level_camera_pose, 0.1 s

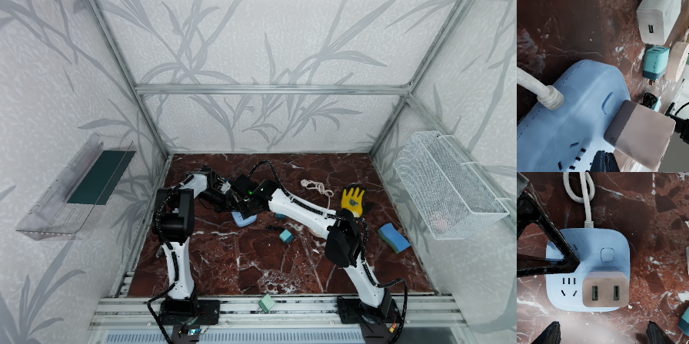R -26 757 420, -17 92 35, 90 -1 44, 61. L -82 810 447, 77 63 -11, 63 -78 -3, 0. Camera 864, 1 78 63, 100 -1 0
R494689355483592535590499544061 L480702362577563489563422497000

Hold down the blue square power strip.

R493690356483592536590499545061 L479703362577563488563423497000
